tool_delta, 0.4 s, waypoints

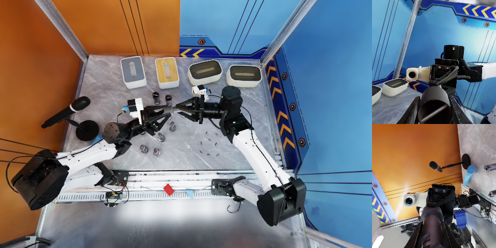R 5 536 250, -99 11 8, 9 98 -20, 24. L -44 537 237, 87 -35 34, 24 -31 -92, 37. Camera 849, 5 94 33, 100 -5 0

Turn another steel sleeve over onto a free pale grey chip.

R500500499500500500538 L500500499500500500488
